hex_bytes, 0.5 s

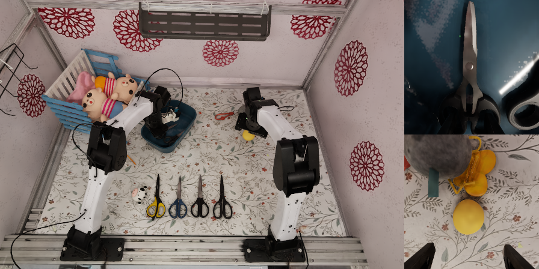R 222 832 551, 11 95 30, 94 0 -34, 79. L -172 902 573, -2 100 6, 59 6 -81, 28. Camera 918, 2 85 53, 100 -2 0

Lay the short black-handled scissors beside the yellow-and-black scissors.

8008008008008008002798377F168A87389D7F8FFF
